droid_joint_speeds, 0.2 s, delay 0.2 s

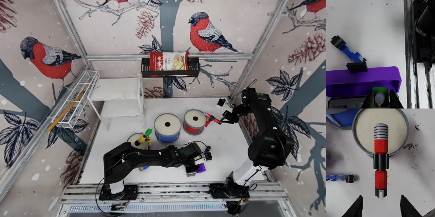R joints -13 98 97 -78 -25 -69, 354 -316 223, 25 39 -89, 85 -53 1, 50. L joints -72 102 64 -12 9 12, 118 -138 106, 5 -64 -76, -100 -7 -2, 21. Camera -124 59 879, 65 -1 -76, -1 -100 0

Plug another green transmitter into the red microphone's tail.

[0.00, 0.00, 0.00, 0.00, 0.00, 0.00, 0.46, 0.03, 0.00, -0.02, 0.04, 0.01, 0.01, 1.00]
